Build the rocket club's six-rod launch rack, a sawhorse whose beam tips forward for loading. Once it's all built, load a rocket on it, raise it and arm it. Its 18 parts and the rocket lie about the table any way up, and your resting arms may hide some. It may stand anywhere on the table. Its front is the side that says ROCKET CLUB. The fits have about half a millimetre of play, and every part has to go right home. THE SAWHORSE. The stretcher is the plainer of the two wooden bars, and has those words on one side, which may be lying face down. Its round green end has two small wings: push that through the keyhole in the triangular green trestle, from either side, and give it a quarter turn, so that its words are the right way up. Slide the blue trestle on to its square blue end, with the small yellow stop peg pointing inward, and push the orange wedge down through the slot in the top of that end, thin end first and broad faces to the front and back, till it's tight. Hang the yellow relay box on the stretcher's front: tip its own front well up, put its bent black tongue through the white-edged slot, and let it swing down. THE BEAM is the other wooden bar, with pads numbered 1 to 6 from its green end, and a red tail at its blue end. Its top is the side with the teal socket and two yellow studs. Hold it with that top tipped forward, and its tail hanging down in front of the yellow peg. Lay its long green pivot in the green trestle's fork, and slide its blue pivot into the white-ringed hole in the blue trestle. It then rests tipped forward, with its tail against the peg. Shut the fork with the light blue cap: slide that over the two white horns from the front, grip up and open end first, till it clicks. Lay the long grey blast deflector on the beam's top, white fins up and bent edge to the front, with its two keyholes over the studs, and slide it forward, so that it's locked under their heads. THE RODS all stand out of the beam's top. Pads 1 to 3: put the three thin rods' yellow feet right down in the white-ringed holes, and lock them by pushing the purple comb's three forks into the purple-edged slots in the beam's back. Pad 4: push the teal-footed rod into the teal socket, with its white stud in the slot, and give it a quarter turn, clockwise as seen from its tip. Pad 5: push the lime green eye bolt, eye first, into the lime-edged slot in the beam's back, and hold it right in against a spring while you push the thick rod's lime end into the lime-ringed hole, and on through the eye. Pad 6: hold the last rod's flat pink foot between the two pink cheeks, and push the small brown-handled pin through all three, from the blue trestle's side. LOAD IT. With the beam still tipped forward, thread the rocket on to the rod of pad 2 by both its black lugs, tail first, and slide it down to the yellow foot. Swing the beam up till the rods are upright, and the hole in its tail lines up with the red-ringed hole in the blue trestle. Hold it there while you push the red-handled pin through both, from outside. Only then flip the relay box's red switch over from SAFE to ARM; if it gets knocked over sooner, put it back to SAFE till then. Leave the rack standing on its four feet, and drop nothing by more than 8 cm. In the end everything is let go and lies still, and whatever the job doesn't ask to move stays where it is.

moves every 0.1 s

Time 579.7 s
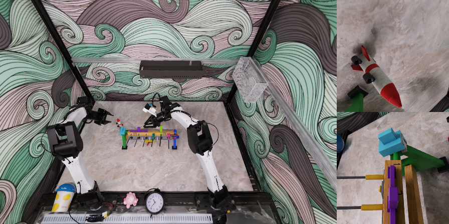C549 R465682385412542477500547588035 L406692406547577542527442577044

L503501494477481491500
L503501494477481491500
L503501494477481491500
L503501493477481492500
L503501492476481492500
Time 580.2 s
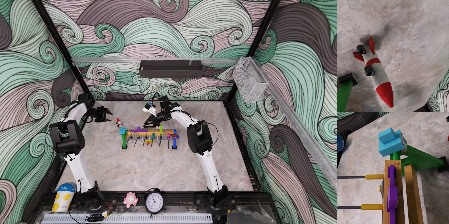C549 R465682385412542477500547588035 L405691407546581535502459591044

L504501492476481493500
L504501492476481493500
L504501490476480493500
L504501489475480493500
L504502489475480494500
